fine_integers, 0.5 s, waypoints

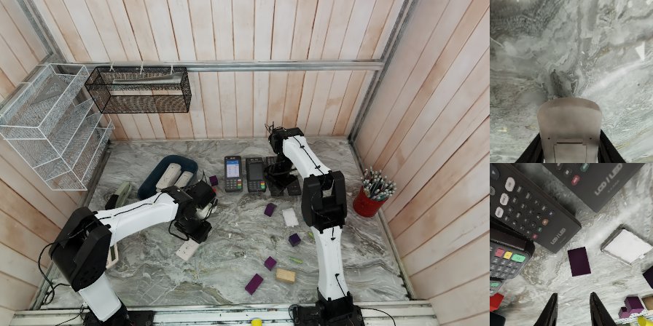R 400 -181 86, -14 15 -98, -75 -66 0, 32. L 252 90 52, 6 -7 -100, -56 -83 2, 48. Camera -138 -68 891, 64 -1 -77, -2 -100 -1
40027,-18101,8641,-27717,12602,2902,3216,25152,8951,5186,29601,-8979,1250,4839

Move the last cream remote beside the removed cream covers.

40026,-18101,8649,-27718,12601,2897,3202,27451,-980,5150,28761,-11553,1322,3632
